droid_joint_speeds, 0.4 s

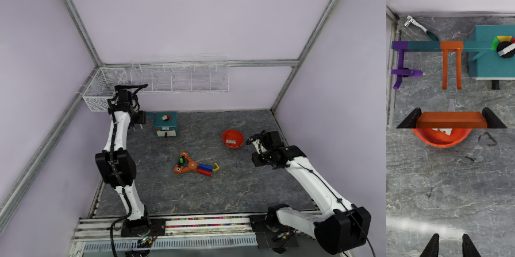R joints 10 66 56 -56 0 0, 263 -259 146, 40 7 -91, 18 -98 0, 23. L joints 8 113 114 -58 4 6, 493 362 216, 53 1 -85, 0 -100 -1, 66. Camera -106 77 873, 63 -2 -78, -3 -100 0

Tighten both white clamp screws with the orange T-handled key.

[0.00, 0.00, 0.00, 0.00, 0.00, 0.00, 0.76, -0.02, 0.18, 0.23, -0.06, -0.01, -0.02, 0.48]
